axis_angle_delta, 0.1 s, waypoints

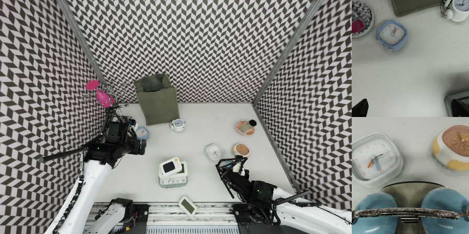R 187 -223 62, 73 -8 -68, -10 -100 1, 83. L 264 268 210, 55 -8 -83, -15 -99 0, 93. Camera -42 65 794, 63 1 -78, 0 -100 -1

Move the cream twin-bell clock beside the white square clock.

right position: 1.3 -0.1 0.4; rotation: 0.01 -0.94 -0.33 6.0; gripper: 6.8
left position: 0.0 0.0 0.0; rotation: 0.00 0.51 -0.86 0.3
